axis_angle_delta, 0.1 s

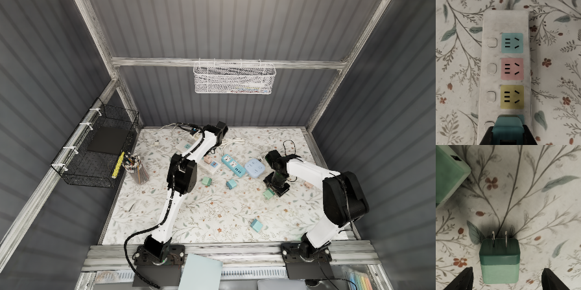R 266 -216 52, -4 -1 -100, -81 -59 4, 63. L 493 155 102, 36 45 -82, 78 -63 -1, 26. Camera -112 80 887, 63 -2 -78, -2 -100 1

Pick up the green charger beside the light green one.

right position: 0.7 0.2 -1.5; rotation: 0.52 -0.81 -0.27 1.9; gripper: 6.4
left position: -0.3 -0.2 -0.9; rotation: 0.78 0.61 0.12 1.3; gripper: 0.0
